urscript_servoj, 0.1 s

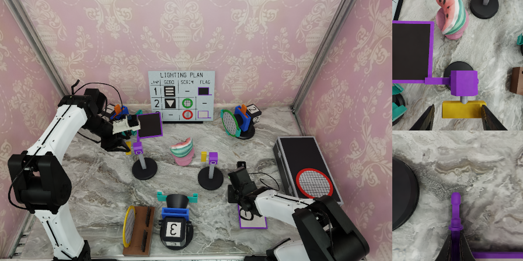R joints 26 79 25 -6 14 25, 271 -216 15, 54 -1 -84, -2 -100 0, 10. L joints -2 110 103 -76 30 75, 382 202 182, 9 -51 -86, -98 -18 1, 56. Camera -127 -39 879, 63 -1 -77, -1 -100 1
servoj([0.4606, 1.3823, 0.4408, -0.0963, 0.2456, 0.4314]) # right
rq_move(229) # right
servoj([-0.0349, 1.9190, 1.7995, -1.3230, 0.5313, 1.3126]) # left
rq_move(102) # left

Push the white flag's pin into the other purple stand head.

servoj([0.4660, 1.3443, 0.4773, -0.1800, 0.2514, 0.4333]) # right
rq_move(255) # right
servoj([-0.0307, 1.9401, 1.9091, -1.4216, 0.5233, 1.3311]) # left
rq_move(103) # left
